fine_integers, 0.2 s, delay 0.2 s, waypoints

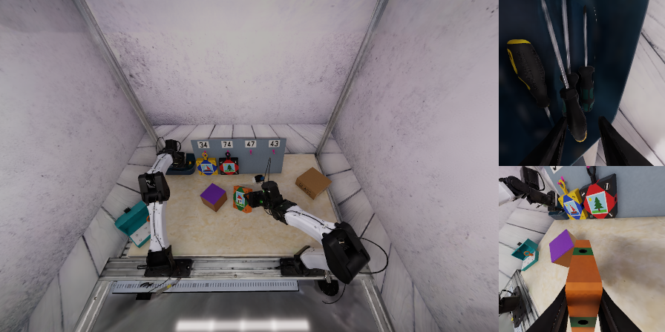R 294 -60 165, 54 66 -52, 44 -75 -50, 30. L 620 383 69, 56 0 -83, 83 0 56, 42. Camera -142 -67 893, 66 0 -75, 0 -100 0
29356,-5990,16465,-22494,-3015,-9355,2987,61969,38270,6932,18878,18841,5782,4205

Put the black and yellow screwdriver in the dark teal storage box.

29407,-6029,16416,-22510,-3010,-9297,0,61782,38253,9599,18812,18968,5761,4160
